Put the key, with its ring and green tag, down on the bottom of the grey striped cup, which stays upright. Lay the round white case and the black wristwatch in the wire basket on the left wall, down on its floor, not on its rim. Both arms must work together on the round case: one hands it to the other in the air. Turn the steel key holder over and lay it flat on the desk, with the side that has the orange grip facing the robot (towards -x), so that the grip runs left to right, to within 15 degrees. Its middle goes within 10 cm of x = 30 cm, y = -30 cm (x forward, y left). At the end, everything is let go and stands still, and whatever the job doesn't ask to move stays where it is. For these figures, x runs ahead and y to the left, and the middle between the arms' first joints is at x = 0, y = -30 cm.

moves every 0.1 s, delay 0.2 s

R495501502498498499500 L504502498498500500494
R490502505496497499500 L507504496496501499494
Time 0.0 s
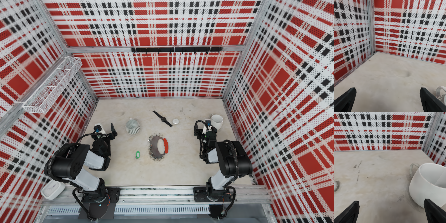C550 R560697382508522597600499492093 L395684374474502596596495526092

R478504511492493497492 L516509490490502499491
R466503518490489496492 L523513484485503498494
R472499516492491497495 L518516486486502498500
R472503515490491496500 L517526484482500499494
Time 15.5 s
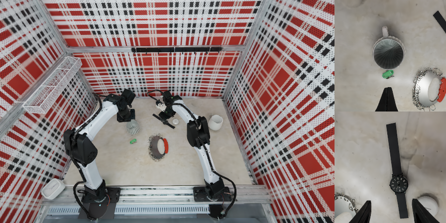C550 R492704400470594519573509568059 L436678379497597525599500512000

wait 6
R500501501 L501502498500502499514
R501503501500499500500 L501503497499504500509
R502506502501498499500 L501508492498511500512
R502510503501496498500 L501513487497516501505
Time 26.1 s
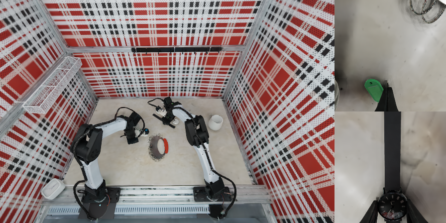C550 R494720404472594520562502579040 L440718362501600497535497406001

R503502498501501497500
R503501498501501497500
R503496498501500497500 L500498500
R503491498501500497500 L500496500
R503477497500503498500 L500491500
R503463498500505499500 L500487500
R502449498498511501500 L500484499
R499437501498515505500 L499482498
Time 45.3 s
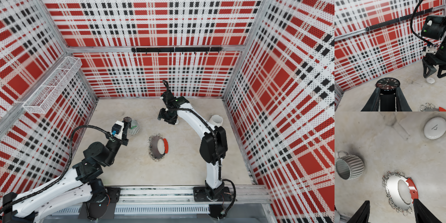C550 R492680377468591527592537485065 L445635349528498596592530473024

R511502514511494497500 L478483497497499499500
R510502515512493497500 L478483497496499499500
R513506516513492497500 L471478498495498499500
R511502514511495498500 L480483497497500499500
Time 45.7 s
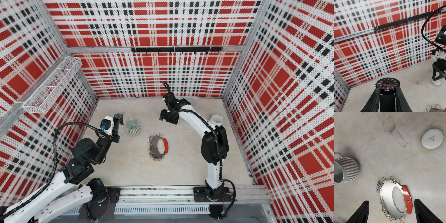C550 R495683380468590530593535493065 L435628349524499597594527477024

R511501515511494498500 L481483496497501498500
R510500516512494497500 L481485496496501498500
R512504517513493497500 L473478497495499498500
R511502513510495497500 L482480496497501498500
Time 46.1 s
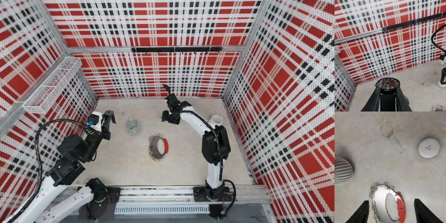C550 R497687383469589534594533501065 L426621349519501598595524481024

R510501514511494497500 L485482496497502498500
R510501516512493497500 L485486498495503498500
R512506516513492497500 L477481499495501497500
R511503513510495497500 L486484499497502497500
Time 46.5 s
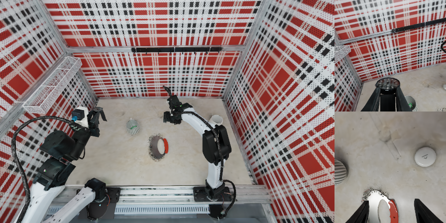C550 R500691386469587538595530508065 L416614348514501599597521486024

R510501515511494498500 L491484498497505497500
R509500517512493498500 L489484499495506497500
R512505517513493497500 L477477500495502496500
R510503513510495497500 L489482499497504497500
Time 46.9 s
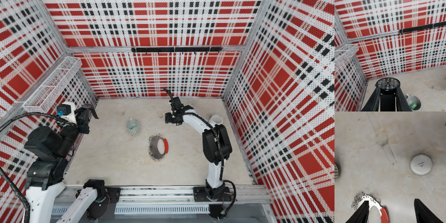C550 R502695389469585542595527516065 L406607347508503600598517491024

R508503514511494497505 L495485499497507497500
R508503516512493497505 L490484499496507496500
R512509517512492497500 L476475499497502496500
R510506514509495497500 L487482500498504497500
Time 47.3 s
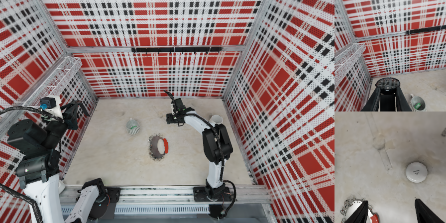C550 R505697392469583546595523523070 L398600347505505600599514494024

R509507514509494497500 L492485500497506496500
R508510515510493497500 L489484499497505495500
R510517515510492496500 L477474498497501496500
R509515512507494497500 L485483501498503496500
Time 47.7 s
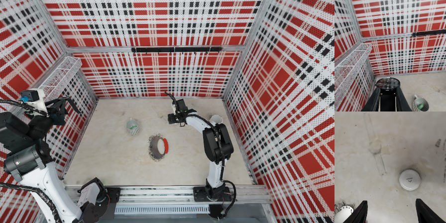C550 R508699396469580551594518530070 L390593346502506600599511497024

R507515513507493497500 L485487501497503495500
R507515514508492497500 L483487500496502495500
R509518514509492497500 L476477498497500496500
R508517510507494498500 L483484500497501497500
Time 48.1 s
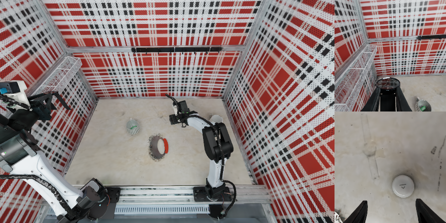C550 R511703400468577555592512537070 L380584346499508600600507500024

R506514509507494498500 L486492501496502496500
R503510510507494498500 L487497501496501495500
R504511510506494498500 L489491499497500497500
R505512508505495498500 L491492499
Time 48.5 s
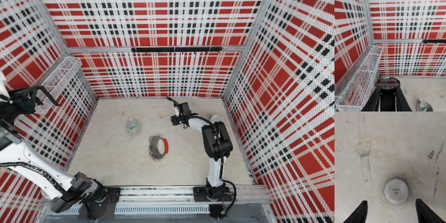C550 R513706403467575558591507542070 L372579347498511599600502502024

R505512506504496499500 L492495500498501498500
R504511504503496499500 L492499501497501498500
R503510504503497500500 L493500501497501498500
R503510503503497500500 L494500501
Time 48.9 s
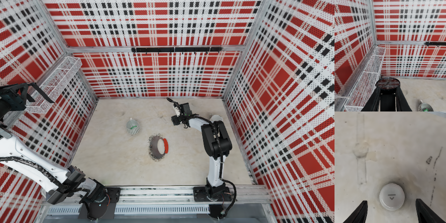C550 R514708404467573559589504545070 L368575347497511599600501503024

R504511503502497500500 L494501500498500498500
R504511503502497499500 L494500500
R504510502 L494501501
R503509501 L496502501
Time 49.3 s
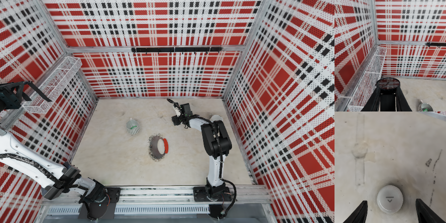C550 R514709405466572560589503546070 L367574347497512599600501503024

R502508500 L498505502
R502508500 L499504501
R502509499 L499503501
R503509499 L499503502
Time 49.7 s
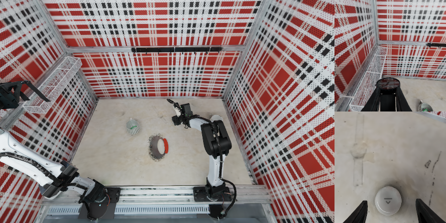C550 R514708406466572561588502547070 L366574347496512599600499504024

R502508499 L499502502
R501504500 L499502501
hold
hold
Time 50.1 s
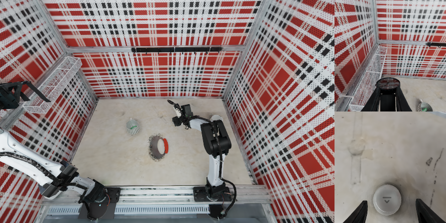C550 R515711405466572560588502548070 L366575347497513599600499503024

hold
hold
hold
R500501499 L496499505
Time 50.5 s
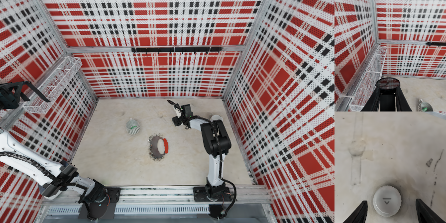C550 R515711406465572560588502548070 L366575347497513599600500503024

R499502499 L492499511501499500500
R498503500 L483498522502497500500
R496504500 L475498531503495500500
R496505500 L472496530504494500500
R495506500 L466495532505492501500
R495506500500500500500 L465493533506491501500
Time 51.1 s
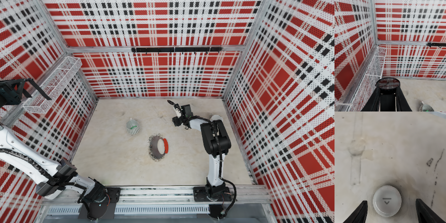C550 R515712406465572560588502548070 L362575354499512599600500501024

R494506500 L465491537506491502500
R495505500 L472491526505492501500
R494505500 L473492527505492501500
R494505500 L475490528506492502500
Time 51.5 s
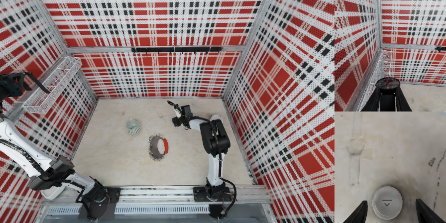C550 R514713406465572560588502548070 L354576365495510599600499505024

R494506499500499500500 L479488531507494503500
R495506499 L479494536507494502500
R496507499 L481500538506494502500
R496505500 L486500531505494502500
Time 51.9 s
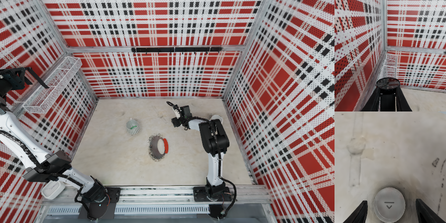C550 R514714406465572560587502549070 L348577375492508599600499508024

R496506500 L488505521505494502500
R496506499 L489510512505495501500
R496506499 L492514492505495501500
R496507499 L499504473508496503500
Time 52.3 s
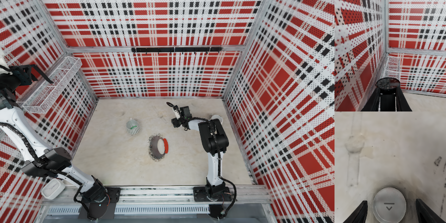C550 R514716406465572560587502549070 L345584384490509599599498510024

R496504500 L506485470510497506500
R496504499 L506481464511498507500
R496505499 L506488465510500507500
R496505499 L502499470507500504500
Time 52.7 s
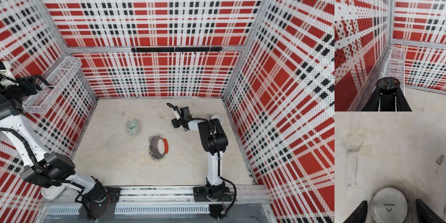C550 R514717406465572560587502549070 L344590376487506599599498513024

R496506499 L503501469506500503500
R496505499 L505498470507501504500
R496504499 L506500470506501503500
R496504499 L506497473506501504500
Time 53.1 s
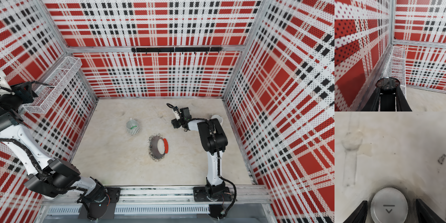C550 R514719406465572560587502549070 L343595368486505599599498514024

R496504498 L507495478506501504500
R496504498 L506496482505501503500
R496504499 L505496485504501502500
R496504499 L504495487504501502500
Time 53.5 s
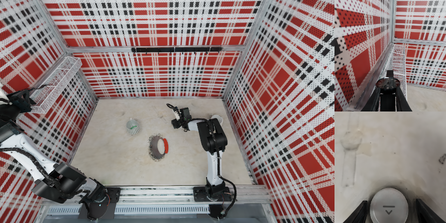C550 R514719406465572560587502549070 L344597361487502599599499513024

R496503499 L504496489503500502500
R496503498 L504497489503500502500
R496503498 L504497489503500502500
R496504498 L503497489503499502500
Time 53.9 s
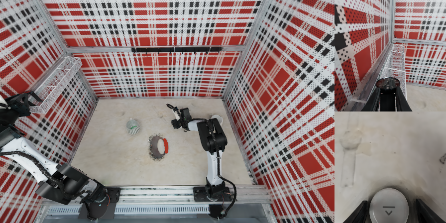C550 R513719406465571560587502549070 L344598358488501599599499512024

R497504498 L503496491503499502500
R499504499 L503495494503499501500
R500504498 L502494495
R500504498 L501494496
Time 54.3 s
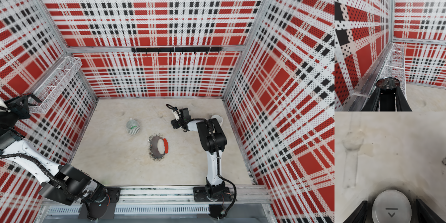C550 R512719406464571561587502550070 L345599356488500599599499512024

R500504498 L501494496
R500504498 L501495497
R501503498 L501495497
R501504498 L501495497
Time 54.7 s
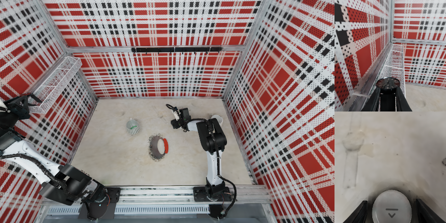C550 R512719406464571561587502550070 L345599355488499599599499512024

R501503498 L500496498
R501503498 L499498499
R501503498 L498500500
R501503498 L498502500
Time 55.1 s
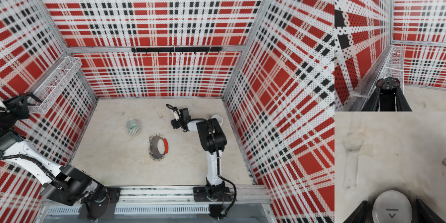C550 R512719406464571561587502549070 L346597355488497599599500512024

R501503498 L498501500
R501503498
R501503498
R500503498
R500503498
R500503498
R500503498
R501503498
R500503498
R500503498
R501503498
R500502498
R500502498 L500504502498500500500
R500502498 L500507505
R500502499 L499514511494500499500
R500502499 L499519516490500499500
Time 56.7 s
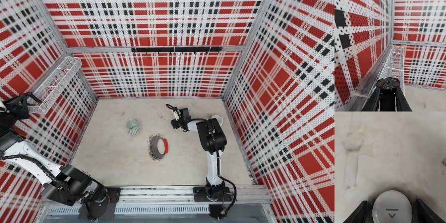C550 R512719406464571561587502549070 L345598355487498599599499513024

R500502499 L499522522484501498500
L501522525479501498500
L502522525475501497500
L503525524472500496500
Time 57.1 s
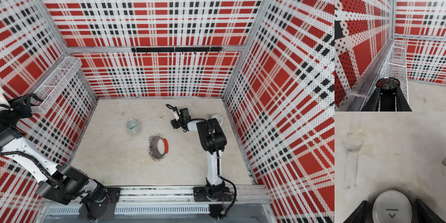C550 R512719406464571561587502549070 L343602361487509599599499513024

L503529523472500495500
L504533523472500494500
L504533523476500494500
L504530521481500495500
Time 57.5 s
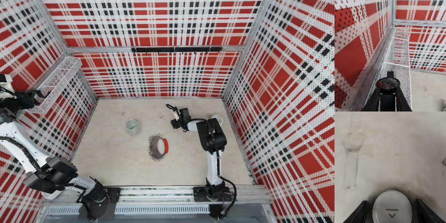C550 R512719406464571561587502549070 L342604370487532594599501513024

L504526515485500496500
R500502499 L503519513489500497500
L503512512493500499500
L504509512494501499500
